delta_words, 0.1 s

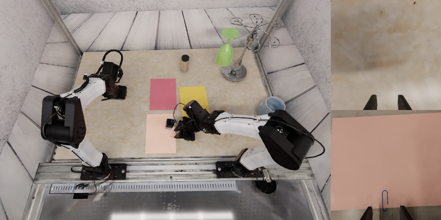R 37 789 290, -61 79 2, 4 1 100, 33. L -251 763 491, 3 94 33, 99 1 -12, 22. Camera 825, -2 88 47, 100 2 0

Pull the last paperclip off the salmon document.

R left 1 near 1 tipaway 0 open 1 L right 0 tipaway 0
